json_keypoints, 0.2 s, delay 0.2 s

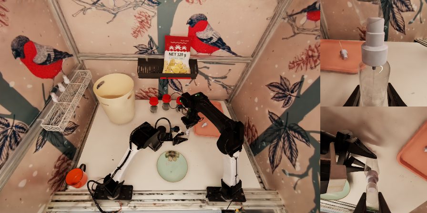R 341 -118 163, -3 -2 -100, 50 -87 0, 16. L 336 -114 46, 6 -100 -3, -100 -6 0, 36. Camera -153 78 916, 66 -1 -75, 1 -100 3
{"right": {"points": [344.7, -115.5, 283.0, 332.1, -102.4, 163.0, 350.2, -133.7, 163.2]}, "left": {"points": [328.3, 6.2, 49.5, 308.2, -115.3, 46.1, 363.7, -111.7, 46.2]}}

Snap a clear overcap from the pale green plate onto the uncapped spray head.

{"right": {"points": [331.0, -122.7, 283.1, 323.5, -115.9, 163.1, 333.8, -133.8, 163.2]}, "left": {"points": [328.4, 6.2, 49.6, 319.1, -114.6, 46.1, 353.0, -112.5, 46.3]}}
